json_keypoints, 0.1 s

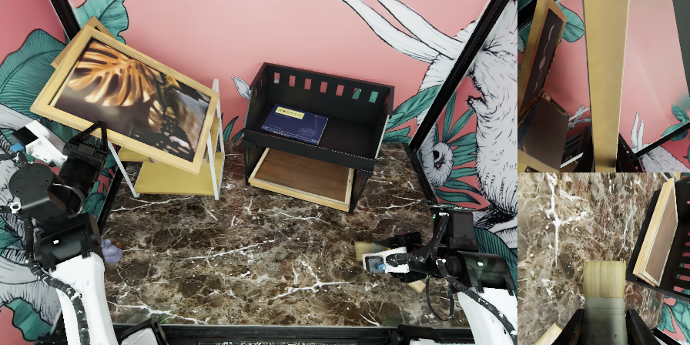R 195 -245 197, 48 40 -78, 82 11 56, 37. L 322 372 468, 98 -11 16, -19 -52 83, 14. Camera -120 52 880, 63 0 -77, 1 -100 0
{"right": {"points": [136.9, -292.8, 291.2, 171.1, -248.0, 181.4, 218.1, -241.9, 213.5]}, "left": {"points": [204.1, 385.1, 449.0, 318.5, 363.3, 482.5, 325.1, 381.0, 454.3]}}

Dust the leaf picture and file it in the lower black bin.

{"right": {"points": [154.5, -275.0, 296.8, 205.6, -228.1, 198.4, 221.5, -225.2, 210.1]}, "left": {"points": [181.9, 363.5, 453.9, 291.7, 318.0, 473.3, 297.0, 328.2, 457.0]}}
